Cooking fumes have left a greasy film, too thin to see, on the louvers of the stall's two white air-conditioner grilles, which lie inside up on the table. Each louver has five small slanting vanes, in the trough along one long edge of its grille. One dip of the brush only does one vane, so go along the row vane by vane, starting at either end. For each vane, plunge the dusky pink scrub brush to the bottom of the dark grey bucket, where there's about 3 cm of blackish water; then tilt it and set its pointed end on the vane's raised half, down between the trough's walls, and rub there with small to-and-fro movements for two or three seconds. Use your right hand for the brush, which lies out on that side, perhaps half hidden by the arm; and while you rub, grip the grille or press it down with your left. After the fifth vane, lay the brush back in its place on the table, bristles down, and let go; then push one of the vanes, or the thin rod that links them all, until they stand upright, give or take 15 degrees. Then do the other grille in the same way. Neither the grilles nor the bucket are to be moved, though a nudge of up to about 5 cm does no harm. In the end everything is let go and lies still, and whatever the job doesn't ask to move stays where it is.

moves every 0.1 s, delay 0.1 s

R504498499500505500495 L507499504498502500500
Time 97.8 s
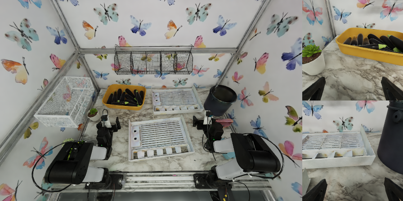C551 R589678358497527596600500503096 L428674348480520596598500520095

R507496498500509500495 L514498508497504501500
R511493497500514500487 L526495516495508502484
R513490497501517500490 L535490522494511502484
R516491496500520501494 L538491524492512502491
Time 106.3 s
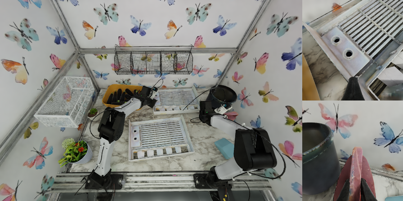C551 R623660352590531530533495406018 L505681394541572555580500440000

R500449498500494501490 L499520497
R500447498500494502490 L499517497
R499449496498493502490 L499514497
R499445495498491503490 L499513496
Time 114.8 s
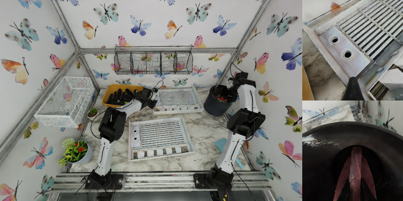C551 R636664397506589546595509471018 L506684394542571557580500440000

R497514497496499502490 L499507496
R498511497497500501490 L499507496
R498506498 L499507497
R499503499 L499507497
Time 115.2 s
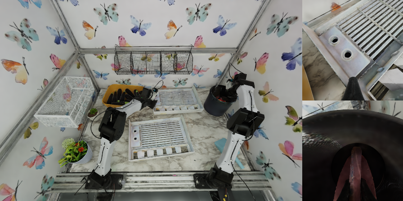C551 R635668396504590543595509471018 L506684394542571557580500440000

L499507497
R500498501 L498507497
L498507497
L498507497
L499507496
L499507496
L499507496
L499507497
L498507497
L498507497
R499491499501500498490 L498507497
R498483498502501497490 L499507496
R496464495505503494490 L499507496
R495445491507504491490 L499507496
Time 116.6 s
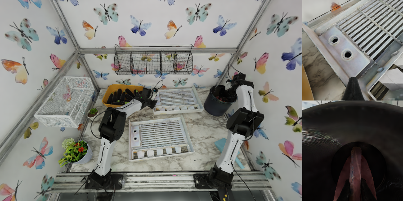C551 R635668396505591542596508472018 L506684394542571557580500440000

R494422487511505488490 L499507496
R498427490512505490490 L499507497
R498422486513505490490 L498507497
R498425483514505491490 L498507497
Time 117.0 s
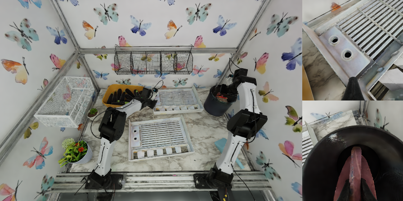C551 R632650394513585551596503471017 L506684394542571557580500440000

R496422480516505492490 L499507496
R487424479516503493490 L499507496
R480426481517502493490 L499507496
R472441485514501495490 L498507497
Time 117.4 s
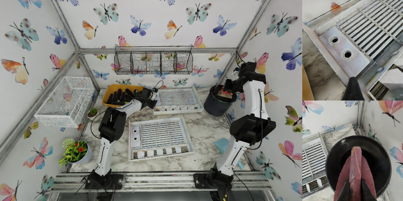C551 R628632388519578559595500470017 L506684394542571557580500440000

R467456489511500496490 L498507497
R464470493508500498490 L498507497
R463479494505500498490 L499507496
R463481494505501499490 L499507496
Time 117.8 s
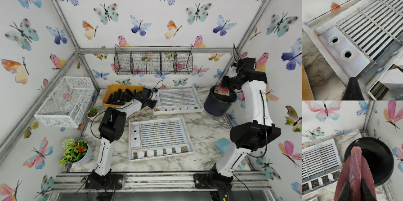C551 R614625385516576563597500475017 L506684394542571557580500440000

R463481492504501499490 L499507496
R463482489504502499490 L498507497
R464482488504502499490 L498507497
R465487488503502499490 L499507497
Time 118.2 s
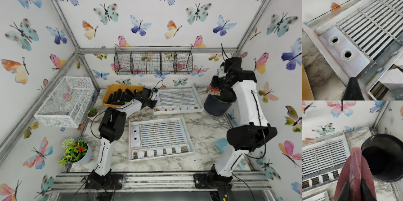C551 R600625385513577563598500479017 L506684394542571557580500440000

R466490489503501500490 L499507496
R467493490502501500490 L499507496
R468497491502501500490 L499507496
R468498492502500500490 L498507497
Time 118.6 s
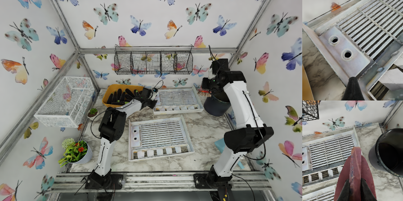C551 R584627382509579561599500485017 L506684394542571557580500440000

R468501492502500500490 L498507497
R468500494502499501490 L498507497
R468499495503499501490 L499507496
R468499497504499501490 L499507496
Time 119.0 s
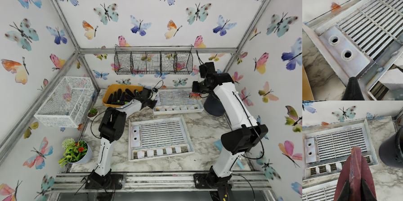C551 R570632379504582557600501491017 L506684394542571557580500440000

R468503498503499501490 L499507496
R467505499502499501490 L498507497
R467506501502499501490 L498507497
R466510503502499501490 L499507497
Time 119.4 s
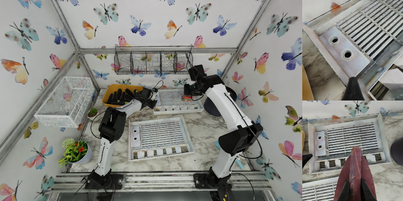C551 R557635376499583556600503498017 L506684394542571557580500440000

R465515505500499501490 L499507496
R465519505499499501490 L499507496
R465519505499499501490 L498507497
R464515505500498501490 L499507497
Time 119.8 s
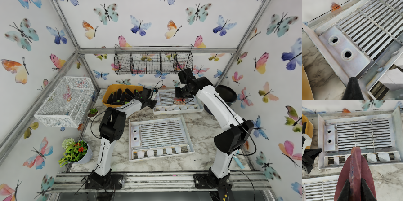C551 R544642375495585552600503504017 L506684394542571557580500440000

R463510505501498502490 L499507497
R465508506502498502490 L499507496
R469505507502499503490 L498507497
R475504506502500503490 L498507497
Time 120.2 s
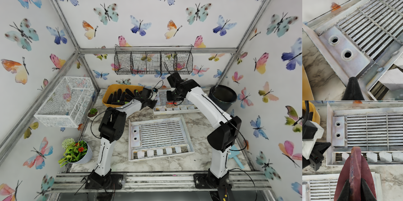C551 R531648373492587548599504510017 L506684394542571557580500440000

R486499507503501502490 L499507497
R491502507503502502490 L499507496
R494503507503502502490 L499507496
R495506508503502502490 L498507497
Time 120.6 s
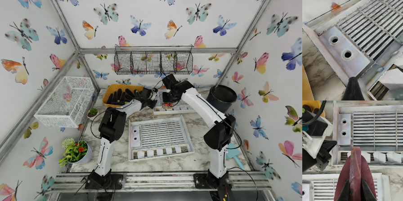C551 R527650374490587548599505511017 L506684394542571557580500440000

R495510506 L498507497
R495511504 L499507497
R495510504 L499507496
R496507505 L499507496
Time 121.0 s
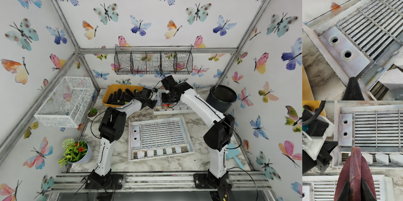C551 R526653374490587548599505511017 L506684394542571557580500440000

R498508505 L499507497
R500509505 L498507497
R501507505 L498507497
R501502505 L499507496
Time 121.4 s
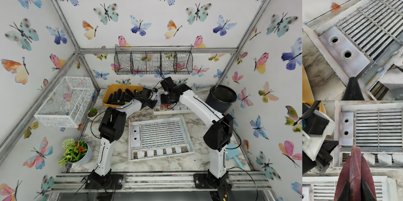C551 R525656374490587548599505511017 L506684394542571557580500440000

R500498505 L499507496
R500498505 L499507496
R501498504 L498507497
R501498504 L498507497
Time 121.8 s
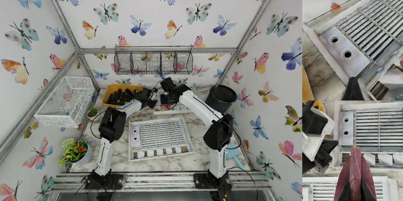C551 R525656374489587548599506511017 L506684394542571557580500440000

R501499504 L498507497
R502499503 L499507496
R502500502 L499507496
R502500501 L499507496
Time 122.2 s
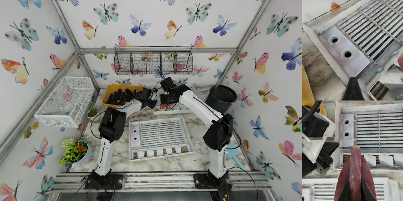C551 R524655375489586549599507510017 L506684394542571557580500440000

R502500500 L499507496
L499507497
L498507497
L498507497
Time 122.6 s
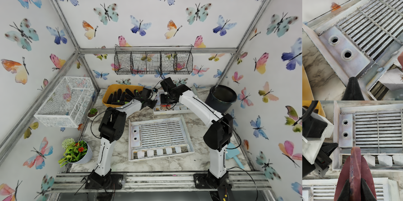C551 R525656375490586550599506510017 L506684394542571557580500440000

L499507497
R500505500 L499507496
R500510500 L499507496
R500513500 L498507497
R500510500500500500490 L498507497
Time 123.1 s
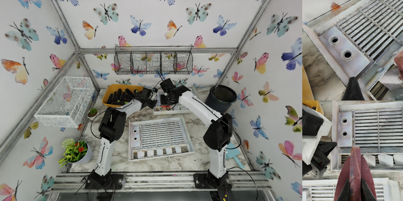C551 R525659375491587549599505509017 L506684394542571557580500440000

R500505501 L498507497
R501506500 L499507496
R502504499 L499507496
R503503498 L499507496
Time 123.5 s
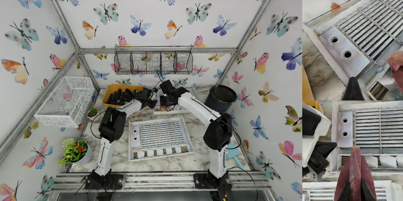C551 R524661376490586550599506510017 L506684394542571557580500440000

R504505501 L498507497
R505508505 L498507497
R507506499 L498507497
R509504493 L499507496
R511502486 L499507496
R515500480498499498490 L499507496
